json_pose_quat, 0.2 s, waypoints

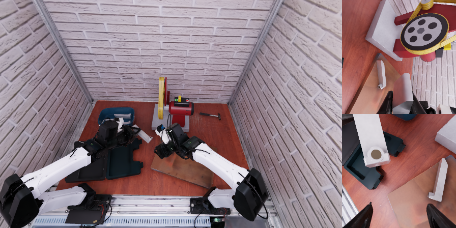R 236 -44 175, 30 58 -76, 70 -67 -23, 73. L 304 86 217, 67 -59 -45, 19 -46 87, 19. Camera -132 -80 887, 65 -1 -76, 2 -100 3
{"right": {"position": [0.236, -0.044, 0.175], "rotation": [0.231, -0.877, -0.332, -0.259], "gripper": 0.073}, "left": {"position": [0.304, 0.086, 0.217], "rotation": [0.448, 0.812, 0.262, 0.268], "gripper": 0.019}}

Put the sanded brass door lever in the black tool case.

{"right": {"position": [0.259, -0.068, 0.159], "rotation": [0.176, -0.904, -0.305, -0.243], "gripper": 0.051}, "left": {"position": [0.290, 0.110, 0.193], "rotation": [0.379, 0.872, 0.238, 0.199], "gripper": 0.000}}
